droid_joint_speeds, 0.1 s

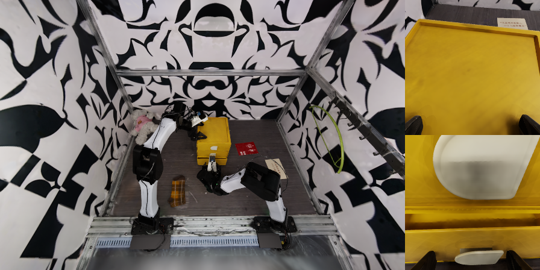R joints 62 119 54 22 56 38, 326 2 41, 92 -5 -39, -5 -100 1, 63. L joints -15 117 111 -51 50 51, 439 53 235, 13 -82 -55, -99 -15 -1, 89. Camera -127 76 894, 63 -2 -78, -1 -100 2

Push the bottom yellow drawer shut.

[-0.05, 0.06, 0.01, 0.15, 0.00, -0.09, 0.28, 0.00, 0.00, 0.00, 0.00, 0.00, 0.02, 0.00]
